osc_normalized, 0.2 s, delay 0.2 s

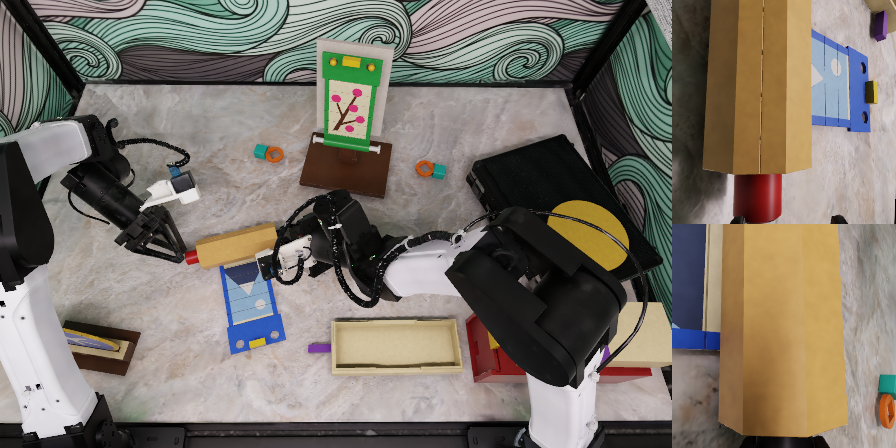R 346 72 32, 44 69 -57, 65 19 73, 24. L 305 255 52, -41 -67 -63, -70 -21 68, 39. Camera 11 -5 708, 47 -1 -88, 0 -100 1

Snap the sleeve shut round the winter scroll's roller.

[-0.002, -0.001, -0.001, 0.000, 0.000, 0.000, 1.00, 0.002, 0.001, -0.004, 0.002, -0.006, 0.001, 1.00]
